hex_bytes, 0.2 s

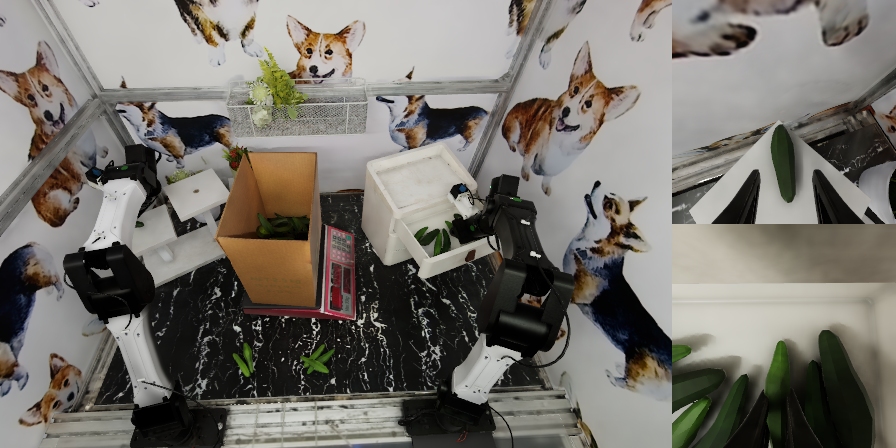R 332 680 554, -20 84 51, 93 0 37, 13. L -578 623 582, -71 67 21, 28 0 96, 44. Camera 854, 0 76 65, 100 1 0

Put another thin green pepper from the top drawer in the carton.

8147E171676374685AE3680B8318AE7C08347D5863
